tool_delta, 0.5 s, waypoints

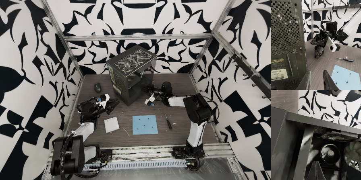R 54 683 513, -98 1 19, -6 -97 -23, 0. L -117 658 393, 86 1 52, 52 -2 -86, 24. Camera 887, 1 80 60, 100 -1 0

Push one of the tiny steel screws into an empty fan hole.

R516504463526503527500 L483551543468500502503
